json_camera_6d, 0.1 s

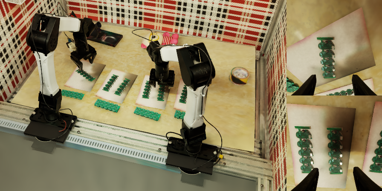R 86 -45 1413, 5 49 87, 99 11 -12, 58. L -284 -153 1511, 1 64 77, 69 -56 46, 59. Camera 1068, 0 -68 -73
{"right": {"position": [0.086, -0.045, 1.413], "rotation": [0.153, -0.862, 0.483, 0.987, 0.107, -0.121], "gripper": 0.058}, "left": {"position": [-0.284, -0.153, 1.511], "rotation": [-0.725, -0.523, 0.449, 0.689, -0.560, 0.460], "gripper": 0.059}}

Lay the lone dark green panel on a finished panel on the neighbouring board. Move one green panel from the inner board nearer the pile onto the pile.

{"right": {"position": [0.086, -0.045, 1.413], "rotation": [0.153, -0.862, 0.483, 0.987, 0.107, -0.121], "gripper": 0.058}, "left": {"position": [-0.289, -0.146, 1.504], "rotation": [-0.736, -0.495, 0.462, 0.677, -0.537, 0.503], "gripper": 0.058}}
